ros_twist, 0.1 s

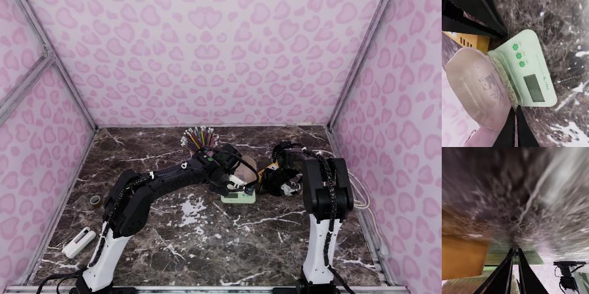R 372 -206 16, 1 47 -88, -100 1 0, 9. L 373 -76 66, 32 -24 -92, -84 38 -39, 5. Camera -132 -66 886, 64 2 -76, 1 -100 -2

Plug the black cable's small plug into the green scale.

right_twist: {linear: {x: -0.004, y: -0.001, z: -0.015}, angular: {x: -0.02, y: 0.02, z: 0.00}}
right_gripper: {position: 0.000}
left_twist: {linear: {x: 0.000, y: 0.000, z: 0.000}, angular: {x: 0.00, y: 0.00, z: 0.00}}
left_gripper: {position: 0.000}
